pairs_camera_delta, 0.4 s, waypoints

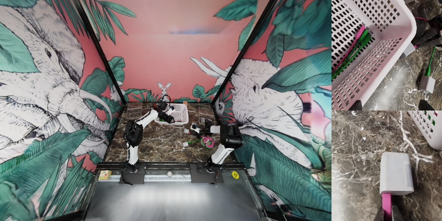R 258 229 948, -77 20 60, 30 -71 63, 8. L 56 94 880, 65 43 63, 58 27 -77, 62. Camera 900, 2 -63 -77

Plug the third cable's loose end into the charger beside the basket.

R: position x=+5 y=-6 z=+6 rotation rx=+1.8 ry=+1.1 rz=+0.5 grip=-8 | L: position x=-10 y=-1 z=+1 rotation rx=-0.1 ry=-2.9 rz=+0.0 grip=+1
